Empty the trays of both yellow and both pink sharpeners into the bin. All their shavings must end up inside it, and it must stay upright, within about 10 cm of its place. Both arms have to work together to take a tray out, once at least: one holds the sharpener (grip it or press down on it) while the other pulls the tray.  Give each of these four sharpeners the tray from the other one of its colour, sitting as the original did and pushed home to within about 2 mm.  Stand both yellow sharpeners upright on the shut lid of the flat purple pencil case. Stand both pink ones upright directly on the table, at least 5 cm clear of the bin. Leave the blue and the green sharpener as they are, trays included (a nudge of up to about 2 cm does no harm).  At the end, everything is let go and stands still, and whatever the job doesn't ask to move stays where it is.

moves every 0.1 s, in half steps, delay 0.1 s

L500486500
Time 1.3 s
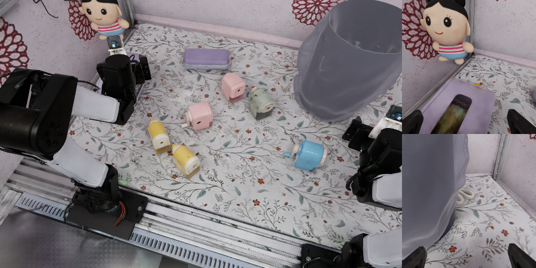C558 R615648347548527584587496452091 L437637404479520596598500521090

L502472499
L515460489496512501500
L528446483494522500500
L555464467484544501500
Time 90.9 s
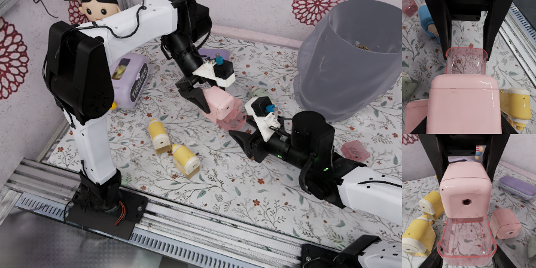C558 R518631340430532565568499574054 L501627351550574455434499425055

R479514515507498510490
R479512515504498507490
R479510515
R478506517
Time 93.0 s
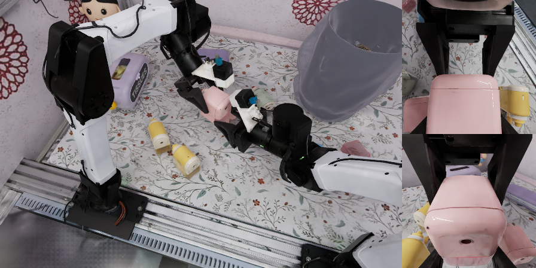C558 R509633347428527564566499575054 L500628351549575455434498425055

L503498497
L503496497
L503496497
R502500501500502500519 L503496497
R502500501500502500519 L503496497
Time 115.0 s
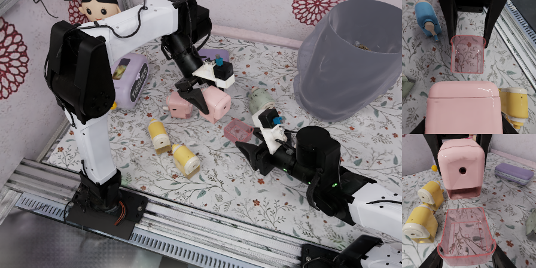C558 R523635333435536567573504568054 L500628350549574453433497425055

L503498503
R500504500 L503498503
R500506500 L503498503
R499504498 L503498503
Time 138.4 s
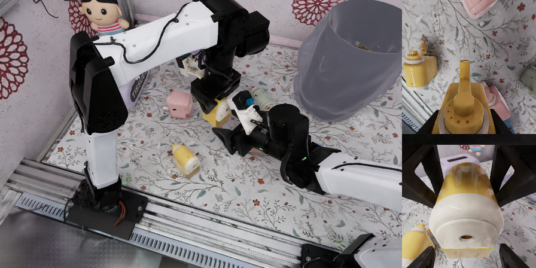C558 R510634344432536564569501573072 L503628353493600504569502573047

R501496502
hold
hold
hold
R500498500500500500461
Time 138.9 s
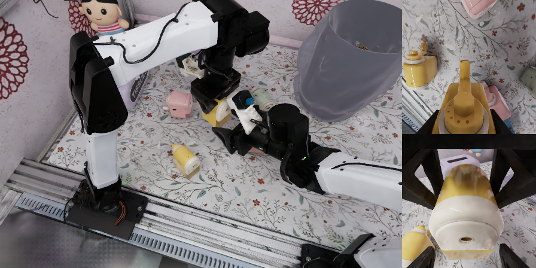C558 R510634345432535564569501573072 L503628352493600504569502573047

R500498500500500500461
R500498500500500500479
R500500500500500500487
R500500500500500500487
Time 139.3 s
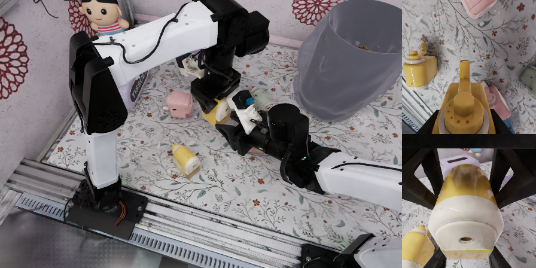C558 R510633345432535564569501573047 L503628352494600504569502573047

R500500500500500500487
R503500497
R506500494
R516500485
R525498473
R538500461
R545502455
R547502454
R545502455
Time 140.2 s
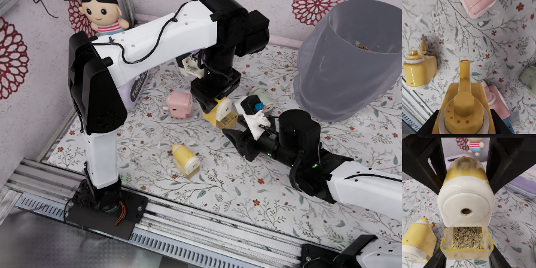C558 R515633340432535565569500572047 L503627352494600504569501573047

R542504458 L500504500
R538504461 L498504501
R528504468 L498504501
R521508475 L498504501
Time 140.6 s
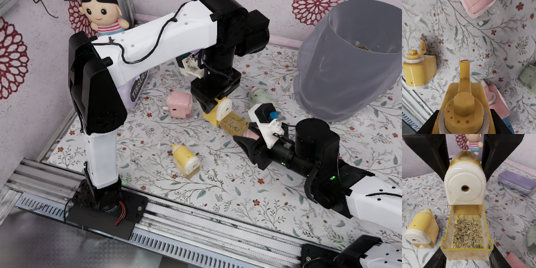C558 R521632335432534565569500572047 L503627352494600504569501573047

R513514481 L498504501
R512528484493498496490 L498504501
R508532485493498496490 L500504500
R508530485493498496490 L500504500
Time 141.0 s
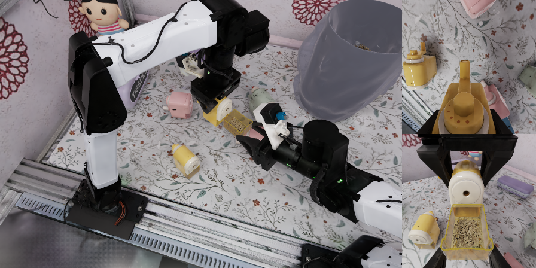C558 R522629334431531566569499573047 L503627352494600504569501573047

R509528487493498496490 L500504500
R509526489494498495490 L498504501
R507522489495500497490
R504514493
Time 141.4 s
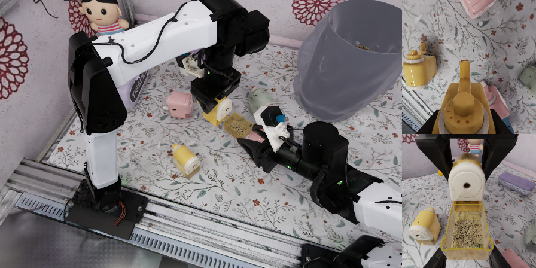C558 R523632333431533565568500573047 L503627352494600504569501573047

R501504496
hold
hold
hold
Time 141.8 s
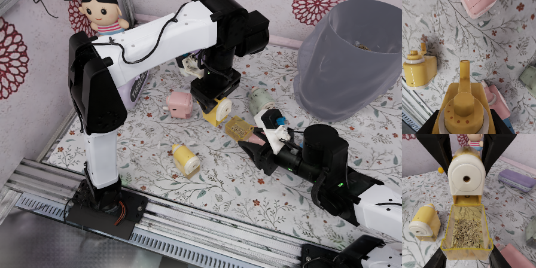C558 R523633332431534564568500573047 L503627352494600504569501573047

hold
R505490496 L503512503
R512478492 L504522505
R528450483 L504550513500504500490
R540426475 L509572522
R565404486501506498490 L512600534503506497490
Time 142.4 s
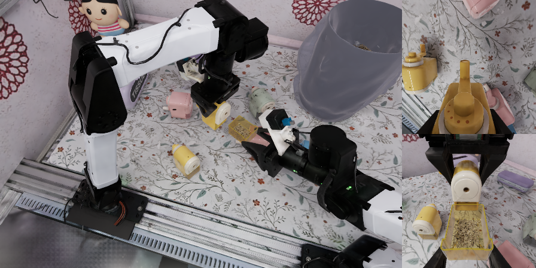C558 R526629330432534565569500572047 L502633352492600503569504572047

R583396498505508496490 L518614545505506494490
R605408514504512493490 L522614544506504492490
R618422522501512491490 L524610539506504492490
R619424526501512491490 L524586530506504492490
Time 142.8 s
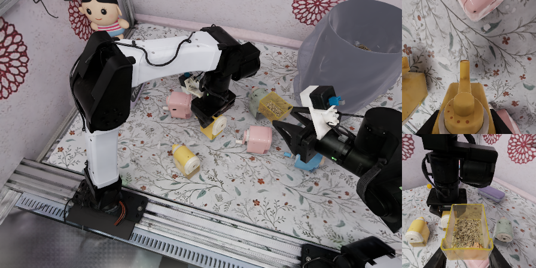C558 R543610332440528575577496563047 L501650355490599502571506571047

R615416526506508492490 L522568525506502492490
R609410527508506491490 L519548519506502492490
R607406530510504493490 L513538515505500494490
R605408541515504489490 L508526512
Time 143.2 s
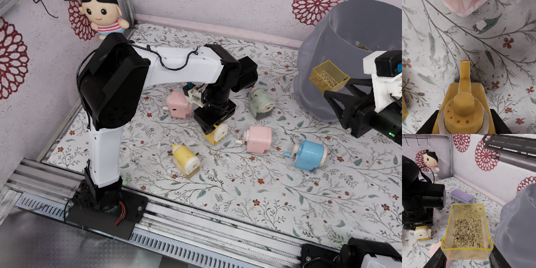C558 R567594338454525585586489550047 L503660357492600504572503570047

R603406548521502485490 L508516512
R593408566531498472490 L505514509
R587402578542496460490 L505514509
R573404601558490443490 L505514509
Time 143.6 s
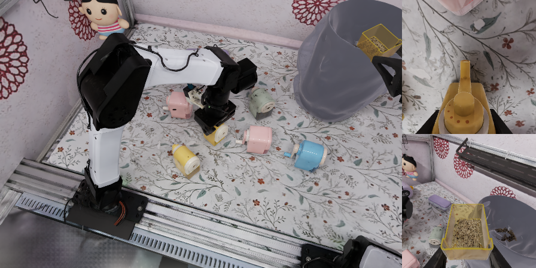C558 R586582348462521590588479542047 L503661357493600504572502570047

R567404617571488430490 L505514509
R561404624581490415490 L505514509499500498529
R558404620586492407490 L505514509499498498529
R543416598590502391490 L502512506500498500522
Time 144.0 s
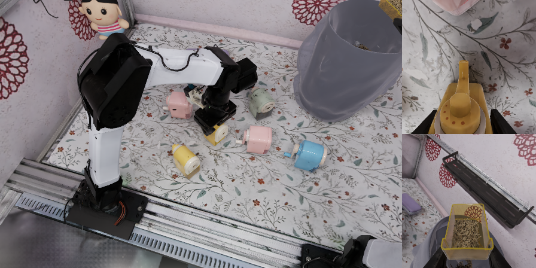C558 R597572366462508592575444535047 L504663358494600505572501570063

R530428577591508380490 L497500497
R521446561591518374490 L496480493
R519454561590524370490 L496466493
R521462561589528372490 L496430493
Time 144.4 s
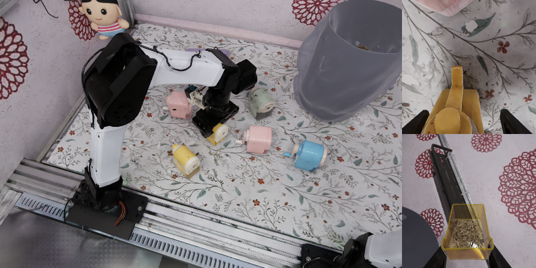C558 R602567378463491592532405504047 L504664359494600505571501570074

R524468559587530375490 L499394496
R522468552579528388490 L499366496501504498500
R517468543570526401490 L491354490502508499500
R511470530554520425490 L477378480503526503500
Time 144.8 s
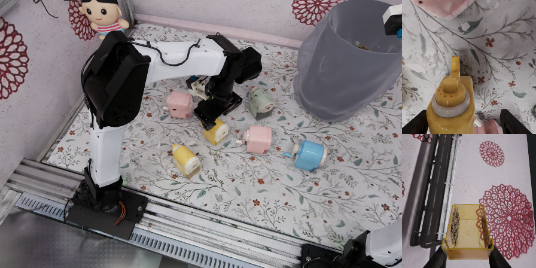C558 R604567386463479590476408469047 L506653360495600505572500570074

R506472521544516445490 L469404474506544506500
R504480513529512466490 L458442465512574511500
R504488511517508480490 L459464462518598511500
R504492511510506491490 L459478462524618509500
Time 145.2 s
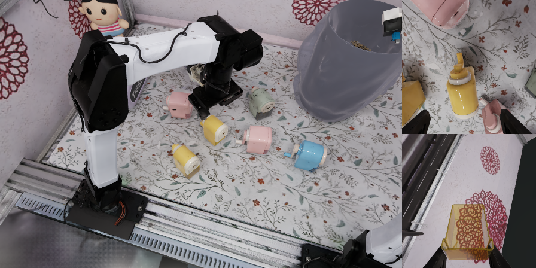C558 R604565388462472588452425455047 L503642358494599510585500553075

R504494513507504496490 L468482470528628504500
R503496510501502504490 L479480479532634494500
R502496506495500512490 L486480483534638489500
R501498496481496535490 L493480485535642483500
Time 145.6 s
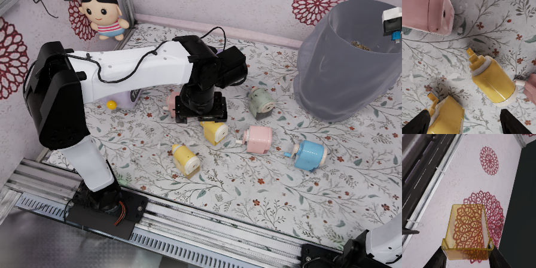C558 R604564388461471588450427454047 L494643349500598520600501495075

R497500484469492556490 L497480484533642479500
R492500467449484585490 L502480480529644472500
R485496452436480605490 L506480477526644469500
R482492443425476625490 L508480470520648464500
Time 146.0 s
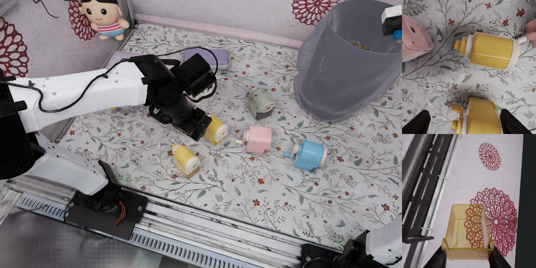C558 R603564386463475590472411464047 L486644344521595524577499436075

R484500440416474637490 L512478463517652461500
R484518440409472645490 L510480457512654457500
R484534440403472647490 L509480447507656454500
R472562421399480642490 L504480438500656454500
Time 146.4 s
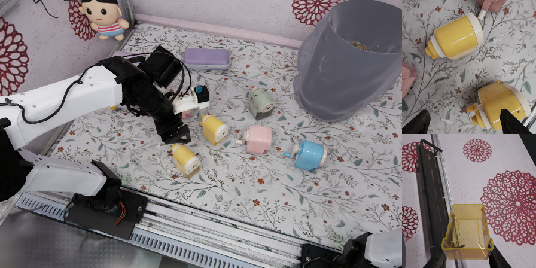C558 R600558376463484591530405496047 L481645342543590506523495403075

R457580400399490634490 L500480431494656454500
R443600375398498623490 L500468439493640450500
R436606361399504615490 L500462446493626450500
R460634370407510600490 L499462450493596456500
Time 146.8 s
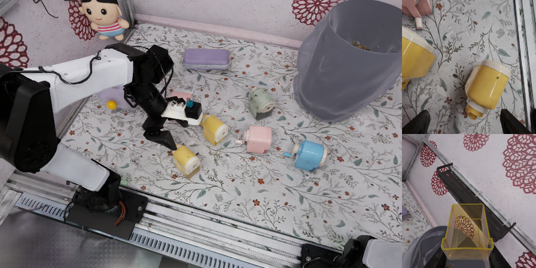C558 R594565361463502593576444532047 L477647338546584470459490409075

R481664382414512587490 L501462456495570462500
R514694410431514567490 L504460465495540470500
R531702430446512550490 L509462476495522478500
R541694443466508531490 L512466484495510483500
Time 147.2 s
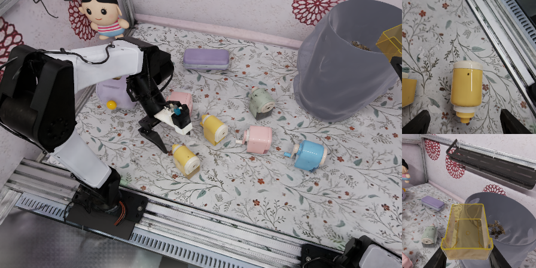C558 R594587343467522592592488536047 L475647335541578453429495429075

R545674450480506517490 L515468487493504485500
R547658454493502504490 L515470489492500488500
R548648460499500498490 L516472491492498488500
R539642471503498495490 L514476491493498490500
